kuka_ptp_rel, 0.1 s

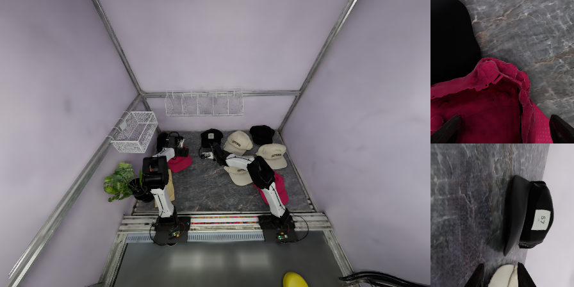R joints 43 131 94 -3 21 -71, 482 59 60, 77 22 -61, 59 12 80, 36. L joints 4 113 74 -15 6 12, 489 318 45, 57 -7 -82, -17 -98 -3, 87. Camera -104 60 872, 63 -1 -77, -2 -100 0

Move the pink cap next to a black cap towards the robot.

L: PTP_REL {A1 -0.10, A2 0.03, A3 0.00, A4 0.07, A5 0.02, A6 -0.07}
L: GRIP(86.4)
